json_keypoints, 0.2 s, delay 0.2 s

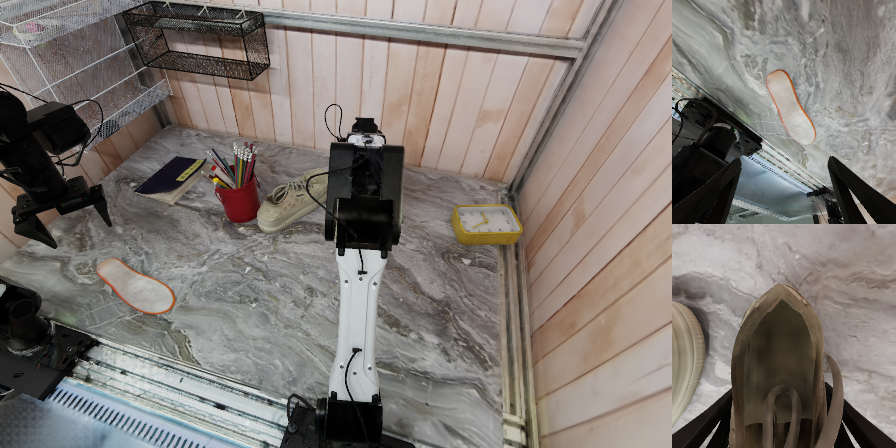R 527 -201 38, 39 3 -92, 1 -100 -2, 81. L 169 273 156, -7 -7 -99, 78 -62 -1, 92. Camera -103 -319 636, 65 20 -73, 29 -96 0
{"right": {"points": [480.9, -204.6, 149.1, 526.5, -151.1, 39.7, 527.8, -251.6, 37.2]}, "left": {"points": [177.0, 281.4, 275.7, 212.4, 237.6, 155.9, 124.9, 307.6, 156.8]}}

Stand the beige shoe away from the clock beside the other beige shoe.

{"right": {"points": [488.7, -202.7, 145.0, 544.3, -172.6, 38.7, 543.6, -231.9, 38.1]}, "left": {"points": [177.3, 281.3, 275.7, 213.0, 237.3, 155.8, 124.6, 307.9, 156.9]}}
